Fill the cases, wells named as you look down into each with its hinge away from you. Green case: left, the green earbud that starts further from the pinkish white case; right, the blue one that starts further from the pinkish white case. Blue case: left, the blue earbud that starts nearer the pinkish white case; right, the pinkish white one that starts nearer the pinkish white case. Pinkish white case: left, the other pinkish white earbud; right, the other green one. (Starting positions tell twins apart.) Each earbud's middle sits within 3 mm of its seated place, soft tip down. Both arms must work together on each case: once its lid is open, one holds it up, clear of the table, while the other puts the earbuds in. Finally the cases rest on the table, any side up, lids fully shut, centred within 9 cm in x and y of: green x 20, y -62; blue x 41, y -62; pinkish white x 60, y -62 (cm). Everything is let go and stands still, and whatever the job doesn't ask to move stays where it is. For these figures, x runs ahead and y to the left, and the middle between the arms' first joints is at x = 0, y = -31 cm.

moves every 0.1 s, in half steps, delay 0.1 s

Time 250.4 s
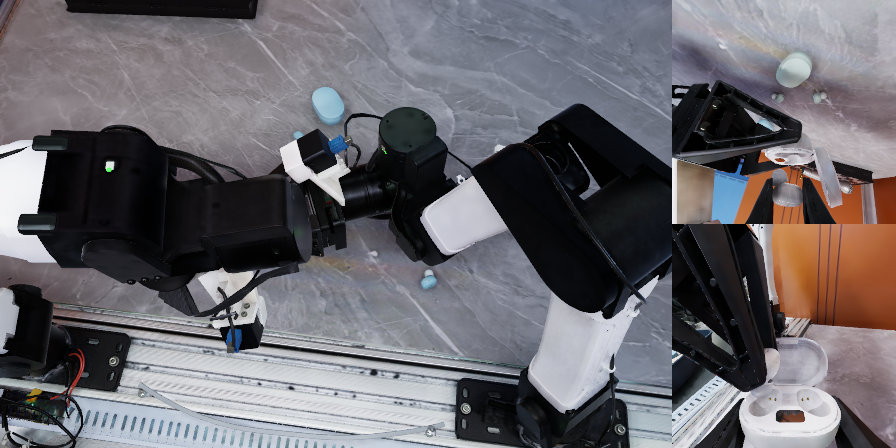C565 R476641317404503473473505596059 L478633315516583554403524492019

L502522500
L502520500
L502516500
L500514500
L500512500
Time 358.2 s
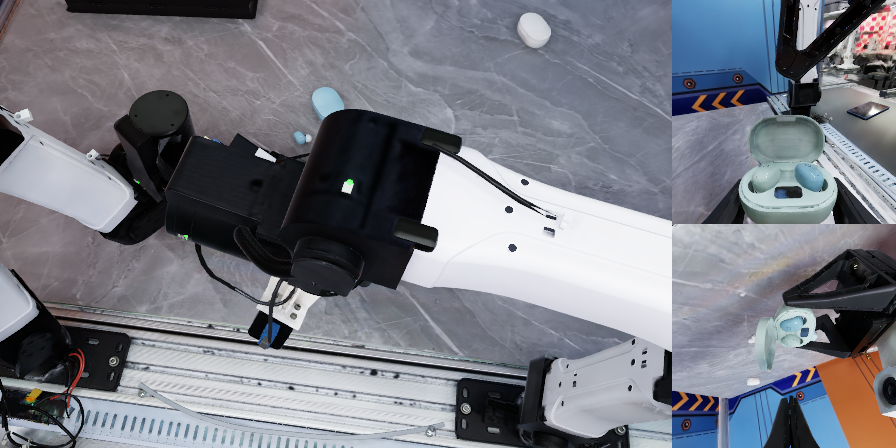C565 R503622309503584555412476541000 L495639313590502456456502410058

R540530495
R518528502
R509530505
R505526505
R503520506
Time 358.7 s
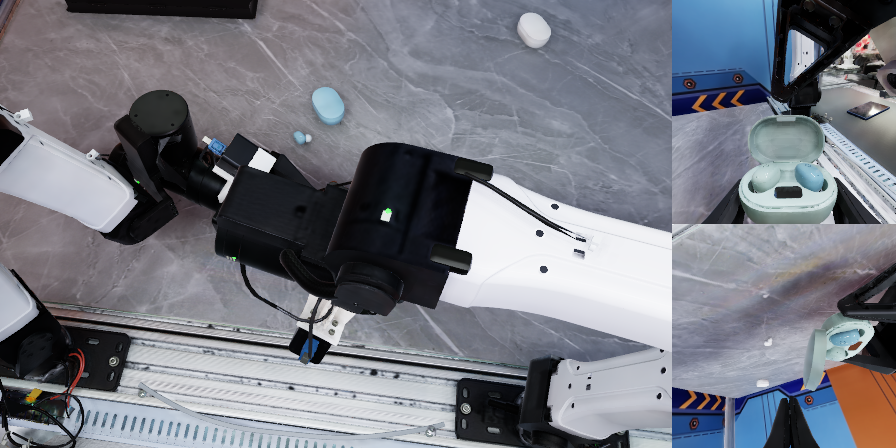C565 R508628308505584554411479541000 L495639313590502456456503410058

R504510503
R504512503
R504514503
R504518503
R504514503
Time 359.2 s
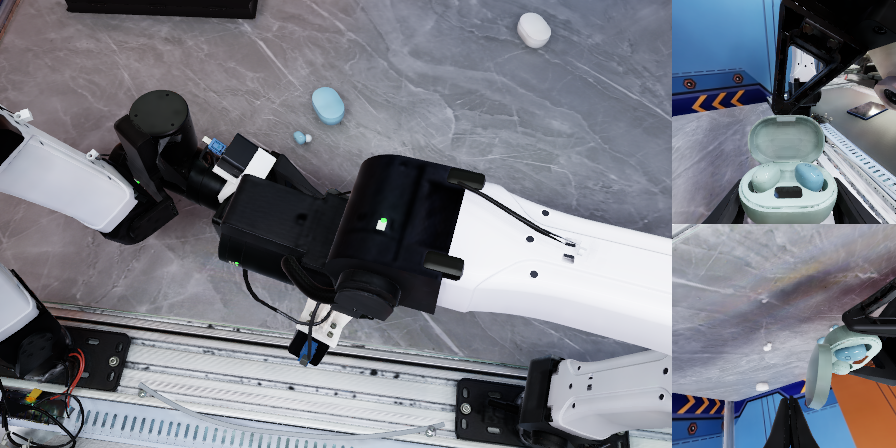C565 R508631309504584554411479541000 L495639313590502456456503410058

R504508503
R506504503
R508502503
R508502503
R508500501
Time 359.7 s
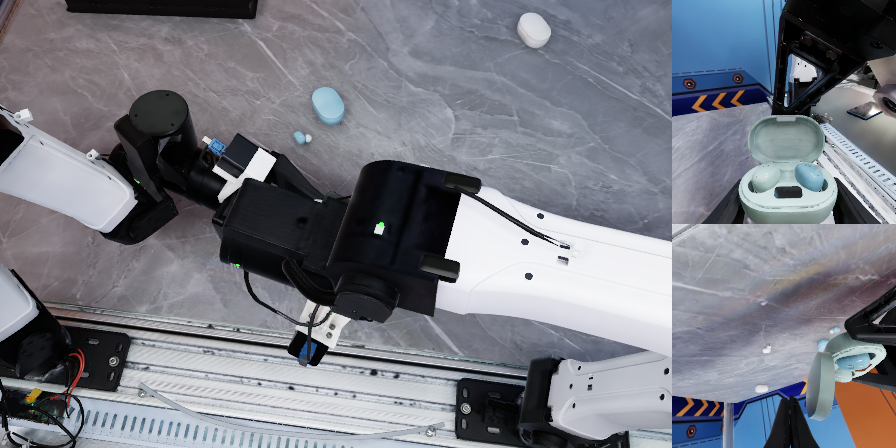C565 R508632309504584554411478541000 L495639313590502456456503410058

R504500501
hold
hold
hold
hold
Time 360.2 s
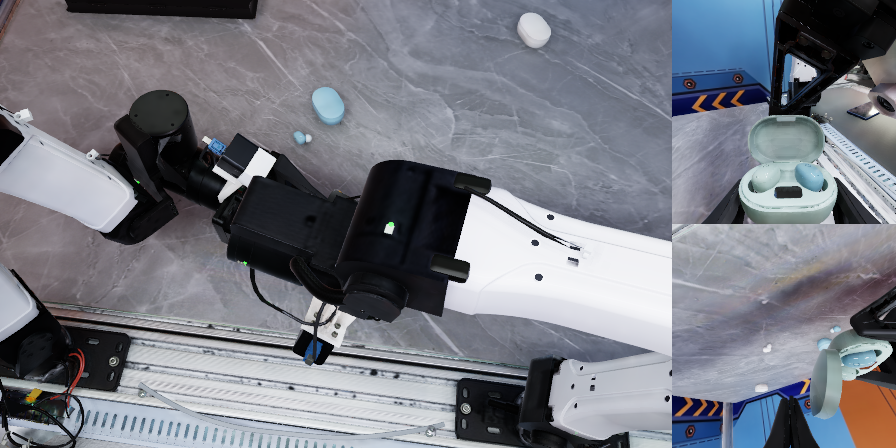C565 R508632309503584554411478540000 L495639313590502456456503410058

R494500503498500500500
R488502504496502499500
R475498511
R460496515496502497500
R452490520
R450488520
R456488520
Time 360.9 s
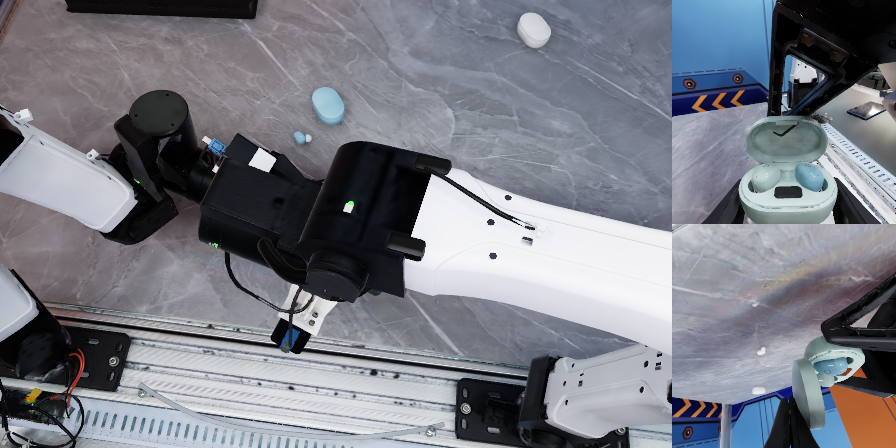C565 R502631312505585552411480542000 L495639313590502456456503410058

R456490520
R468494514
R473496511
R477498509
R479502509
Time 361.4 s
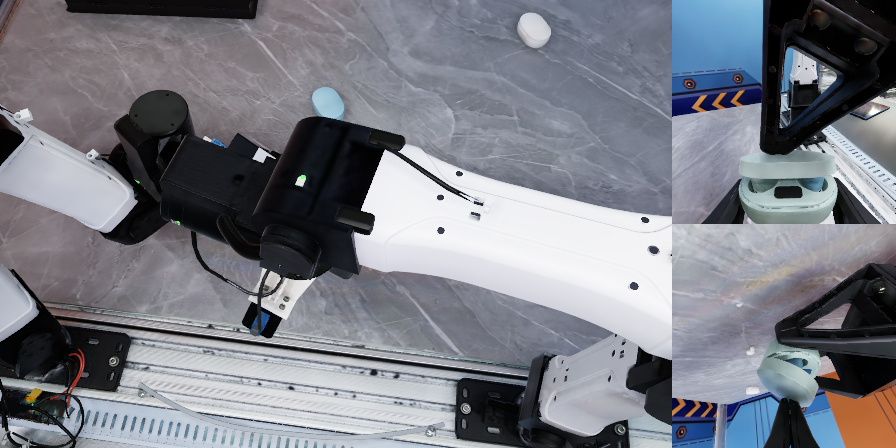C565 R497630315505585552411479542000 L495639313590502456456503410058

R485510506
R489514505
R489518505
R489524505
R490526503
